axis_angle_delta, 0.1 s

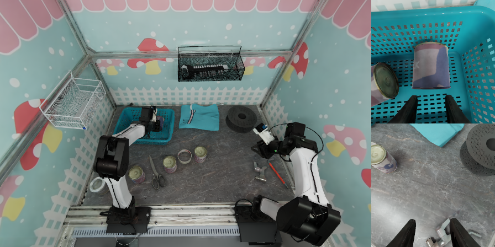R 266 -317 208, 51 36 -78, 57 -82 0, 41. L 484 224 99, 64 -9 -76, -14 -99 0, 38. Camera -118 42 881, 62 -1 -79, -1 -100 1

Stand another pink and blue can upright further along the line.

right position: 0.0 0.0 0.0; rotation: 0.58 0.43 -0.69 0.1; gripper: 4.2
left gripper: 7.8
